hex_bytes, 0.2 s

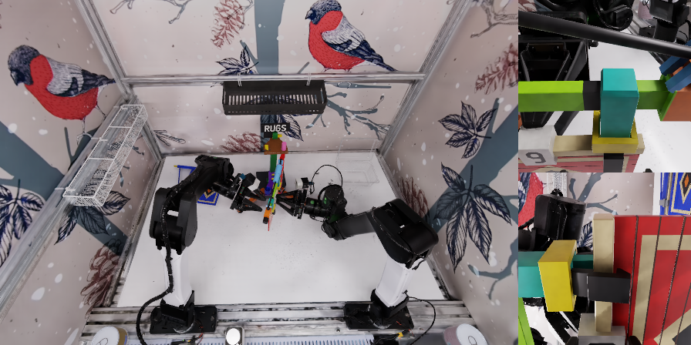R 67 696 466, -96 0 27, 0 100 0, 25. L -1 679 437, 90 33 -29, -31 0 -95, 37. Camera 876, -1 76 65, 100 1 0

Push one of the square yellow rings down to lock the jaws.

7F07F780F8107F8806FFF80A7FE7B0800800800945
